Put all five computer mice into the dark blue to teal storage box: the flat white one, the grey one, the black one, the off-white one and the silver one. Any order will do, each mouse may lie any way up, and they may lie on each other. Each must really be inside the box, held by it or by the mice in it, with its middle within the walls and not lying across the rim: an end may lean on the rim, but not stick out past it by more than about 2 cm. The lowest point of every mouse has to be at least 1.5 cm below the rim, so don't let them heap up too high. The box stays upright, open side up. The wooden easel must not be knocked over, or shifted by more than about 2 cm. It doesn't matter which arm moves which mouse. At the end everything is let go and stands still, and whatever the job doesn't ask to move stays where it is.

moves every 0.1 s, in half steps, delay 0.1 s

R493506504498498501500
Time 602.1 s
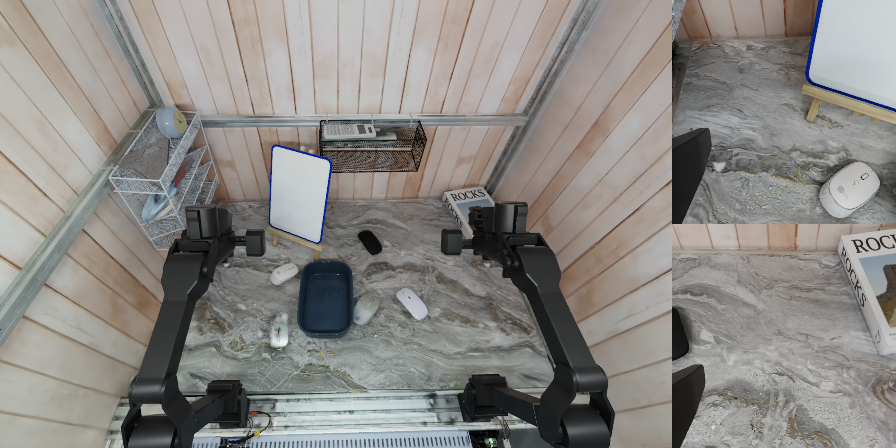C551 R586660366498566575600500502087 L435658365499562579600502500087

R489512509
R463536528492490498494
R443558544485484498494
R424576556480480499500
R417578560482480497500
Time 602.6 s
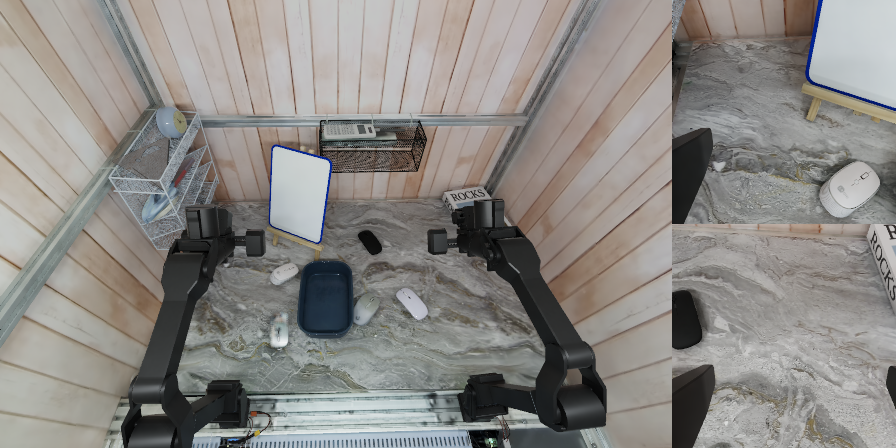C551 R577669372493572569600500509080 L435658365499562578600502500086

R412582563481478496500
R413582565480478494500
R413584565480478494500
R415584564481478493500
R414582562481478493500
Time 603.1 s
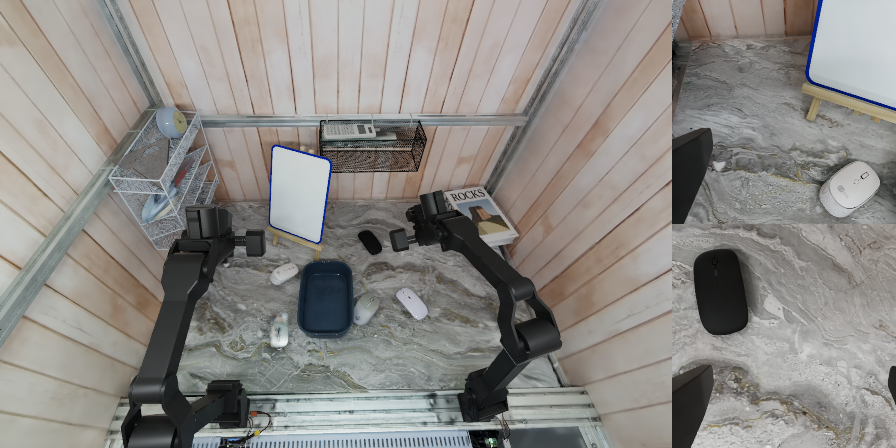C551 R556691388486584553596499527079 L435658365499562578600502500086

R412580563481476493500
R420576556483478492500
R428568551485482491500
R454544532490488495500
R476520518494494499500
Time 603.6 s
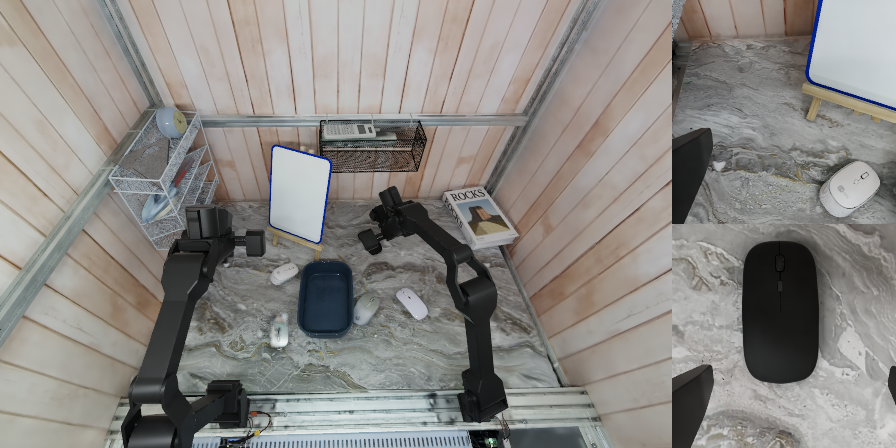C551 R537710401483591537590499544079 L435658365499562578600502500086

R493506507
R496502500
hold
hold
hold
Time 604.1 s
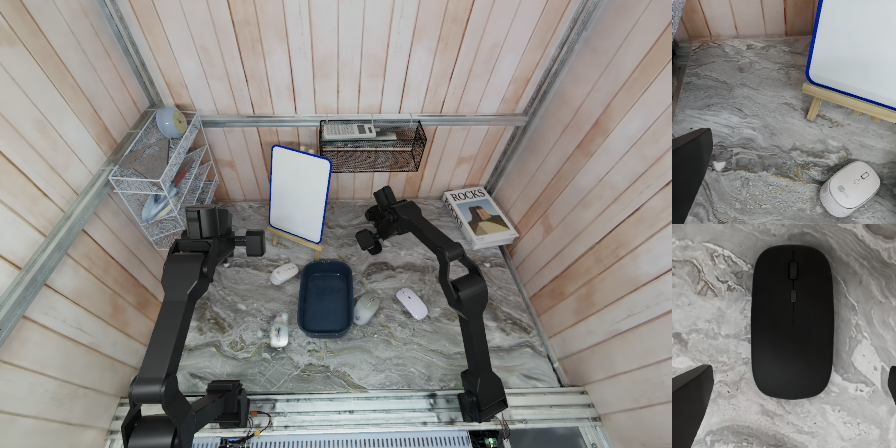C551 R535712402483592535589499546079 L435658365499562578600502500086

hold
R498506504 L502506496497500499491
R496510509 L505512492496500500491
R487534520 L516542473485498498492
R483552532504500502500 L524566459476496499500
R479562537 L532584446467496497500
R480560539 L533592441466496498500
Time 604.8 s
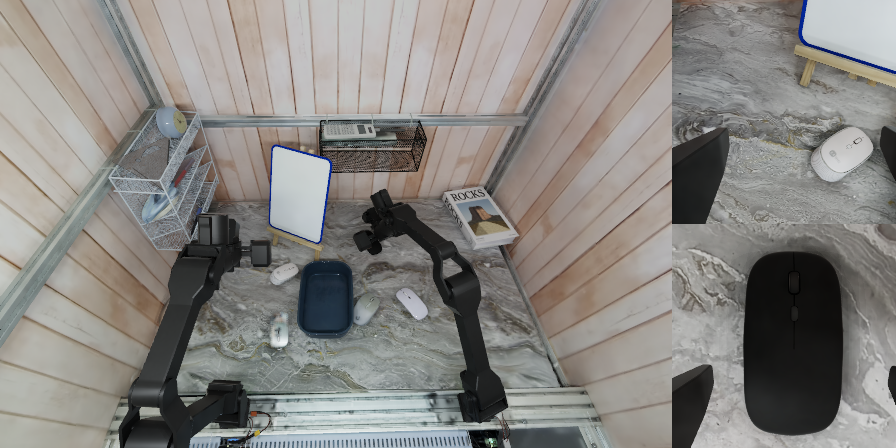C551 R533720406483592536589499546079 L439667359498571570600502500071

R484540527 L537594439465496497500
R493520514501502502500 L537592439466496495500
R497506507501502502466 L537592439465496497500
R498500501503500501466 L536594437465496497500
R500500500500500500480 L536592437465496497500
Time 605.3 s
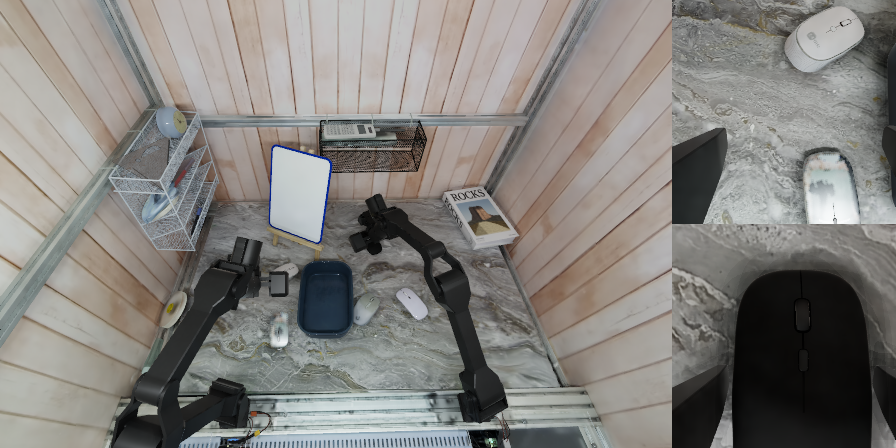C551 R530728411482591536589500545065 L447687344498588548600501503072

R503500501500500500495 L537594436465496497500
R499498503500500500495 L534584442467496497500
R500500500500500500494 L530580447469496496500
R500490500500500500504 L521550465482498497500
R502482499 L510528479490498499500
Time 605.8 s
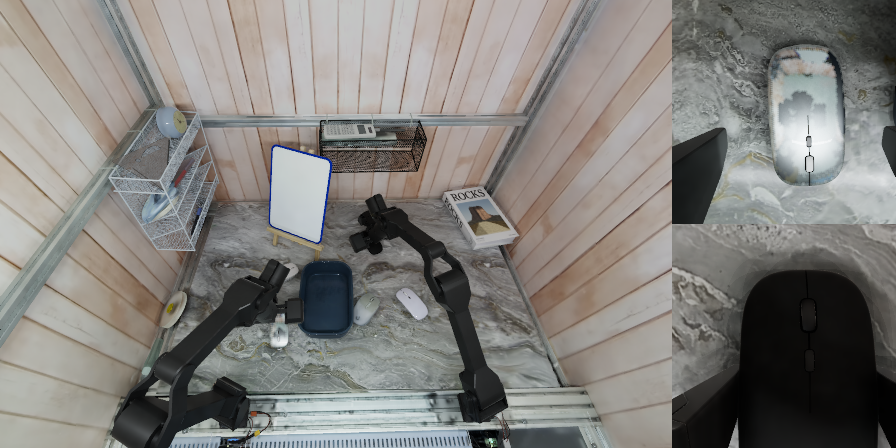C551 R530728411482591536589500545052 L456710328499598520600500506072

R494448473501490497500 L505508492
R491422444501480497500 L501504497
R472410397503458493500
R459416362502442489500
R438448359503432486500
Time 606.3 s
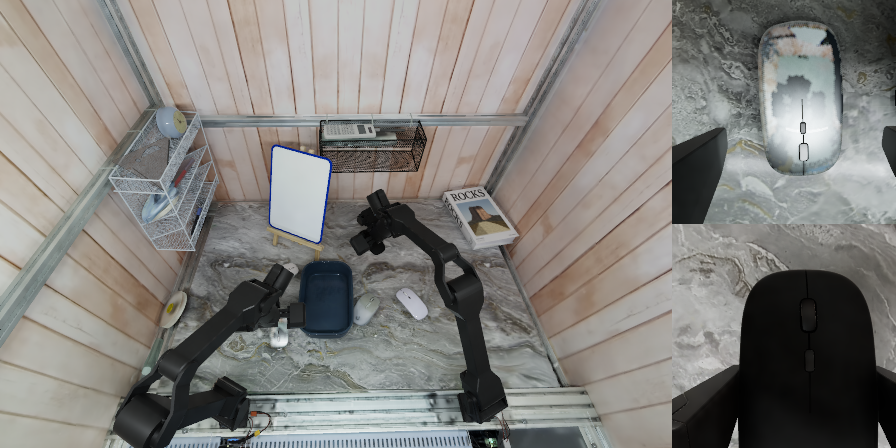C551 R527712397478592533579497561052 L457712326499599517600500507072

R425474372504430488500
R408494397505428490500
R397498417505428490500
R388494444509434492500
R387496461509440492500
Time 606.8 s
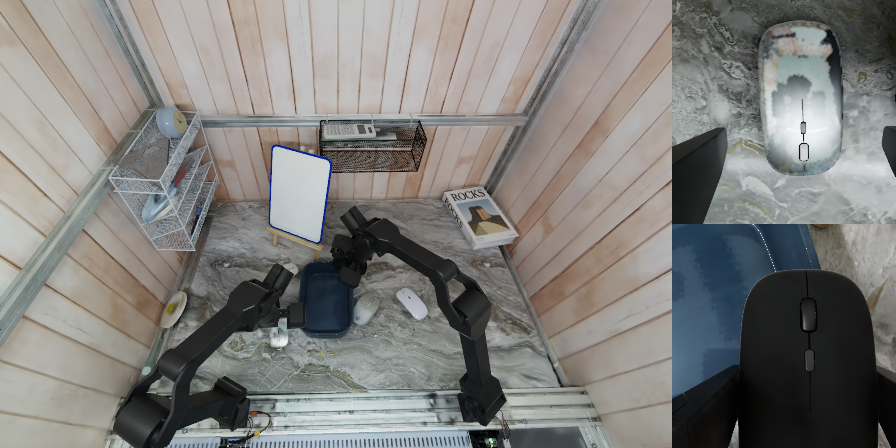C551 R506706370469593519528490596052 L457712326499599517600500507072

R419496481507460496500
R455498493503478498500
R484500501500492500500
R493498500
hold
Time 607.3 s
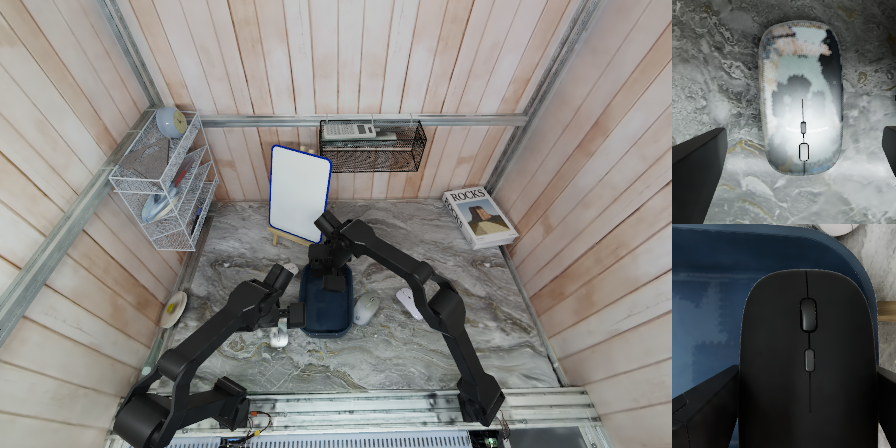C551 R492706366468594514503486599052 L457712326499599517600500507072

hold
hold
R498508501 L501504502
R498514501 L500508504
R499544503 L500524507500496500500
R498566501 L499536510500494500500
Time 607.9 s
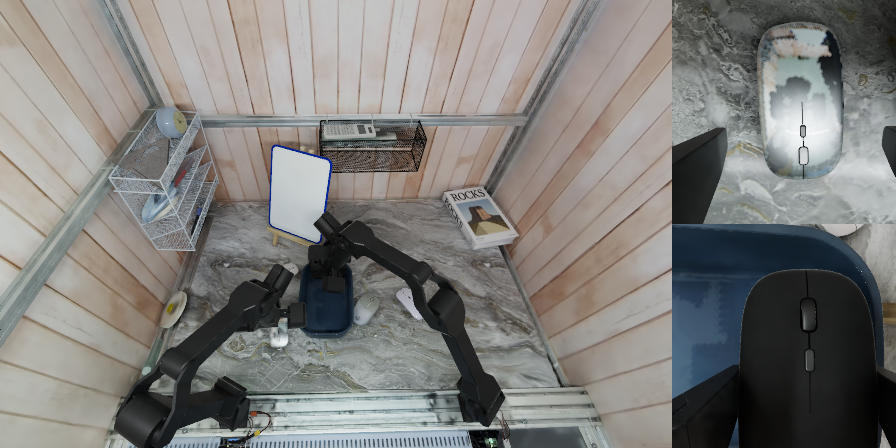C551 R492709366467594514502486599052 L457713327499599517600500507072

R500580500 L500548507
R498580501 L499554506500496500500
R499556503500500500508 L498552501
R498530501 L500546500
R500510500500500500514 L500528500
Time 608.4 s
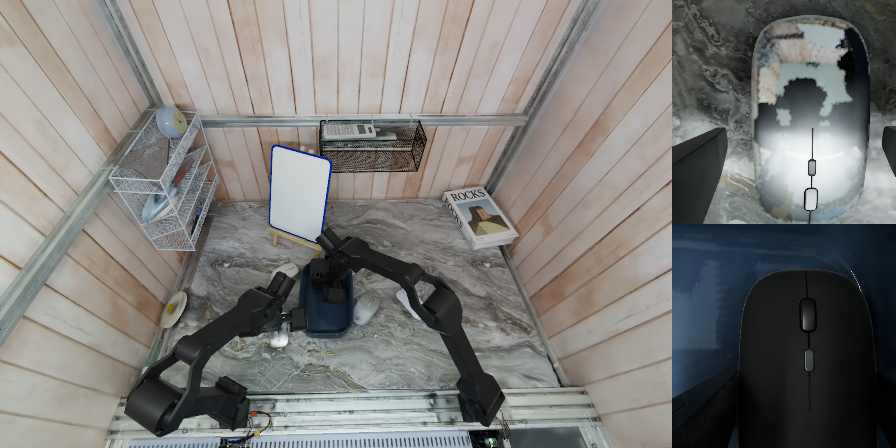C551 R492725366467594513502487599053 L456725328498599517599500511072

R500502500500500500507 L500516500
R500498500500500500506 L500506500500500500473
L500502500500500500473
R500492500 L500498500500500500486
R500484500 L500498500500500500493
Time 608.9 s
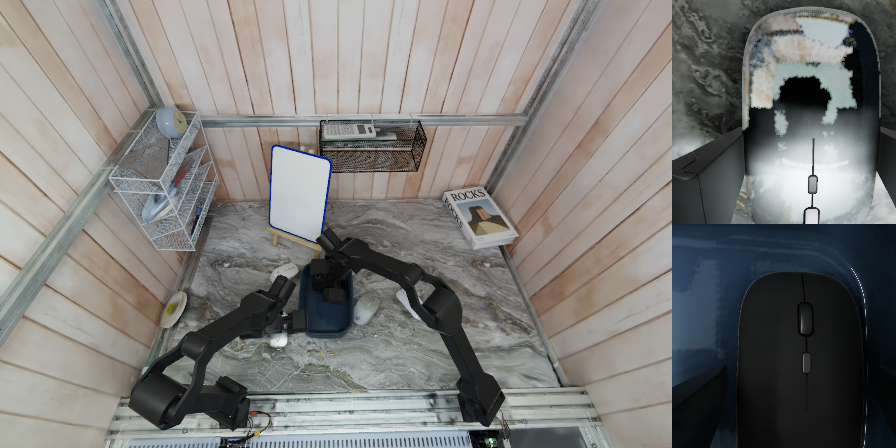C551 R492725366467594513502487599066 L456728328498599517599500511052

R502456499 L500498500500500500493
R502432496 L501498502500500500493
R525428491499510498500 L500492500
R547438484498518497500 L499486498
R585468474492534495505 L499458498
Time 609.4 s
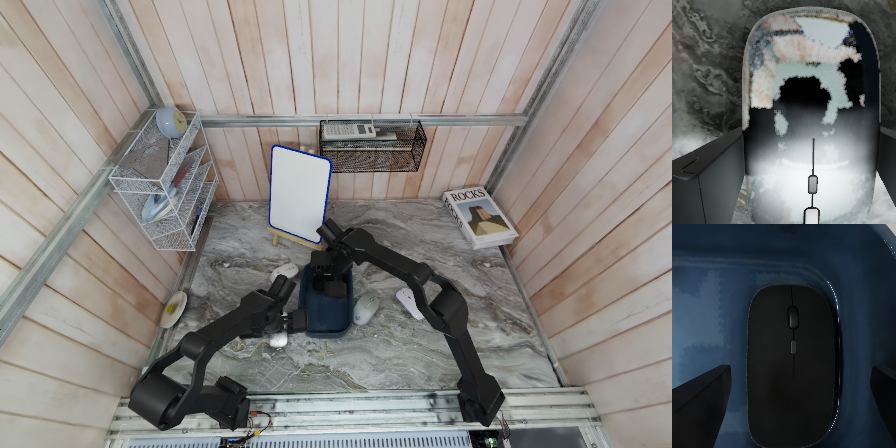C551 R494712365468594514505487599063 L456727327498599517599500511052

R614492467488544493505 L500434500
R631506464488552493508 L509418506502514499490
R633510463488552493506 L516418506500526500490
R633510463490552495508 L535438518501548502504
R633512463488554496505 L549464525501564502500
